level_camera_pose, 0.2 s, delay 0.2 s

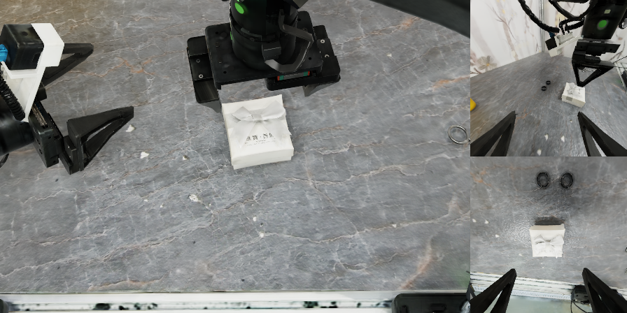R 13 577 345, 0 100 0, 98 0 17, 93. L -157 571 354, 82 21 53, 55 -1 -84, 91. Camera 692, -2 91 42, 100 2 0
R503644336500600500598500517093 L461643339582521553555499416091

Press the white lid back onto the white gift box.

done
